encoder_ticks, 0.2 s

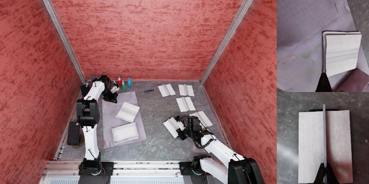R joints 10 61 21 -20 -12 -19, 229 -234 27, 45 28 -85, 53 -85 0, 3. L joints -1 126 110 -71 23 18, 437 226 89, 4 -39 -92, -36 -86 35, 0. Camera -118 62 891, 63 -1 -77, 0 -100 1
2159,2741,2289,1819,1908,1833,3,2031,3485,3303,1241,2308,2253,0

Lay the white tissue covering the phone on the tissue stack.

2154,2730,2298,1789,1911,1826,0,2031,3485,3303,1241,2308,2253,0
